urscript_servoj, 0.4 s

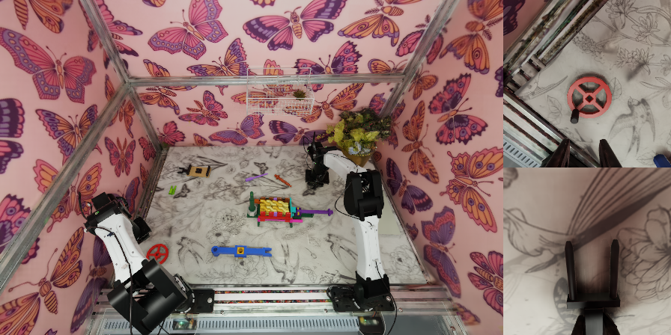R joints 10 137 113 -64 2 19, 463 -224 15, 4 -1 -100, -15 -99 0, 11. L joints 43 70 60 -71 -1 -2, 159 454 151, 12 12 -99, 71 -71 -1, 28. Camera -120 61 885, 63 1 -78, -1 -100 -2
servoj([0.1806, 2.3905, 1.9675, -1.1094, 0.0319, 0.3251]) # right
rq_move(226) # right
servoj([0.7468, 1.2188, 1.0533, -1.2437, -0.0111, -0.0422]) # left
rq_move(181) # left

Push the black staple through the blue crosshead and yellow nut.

servoj([0.1956, 2.3409, 2.0889, -1.2798, 0.0322, 0.3397]) # right
rq_move(255) # right
rq_move(183) # left
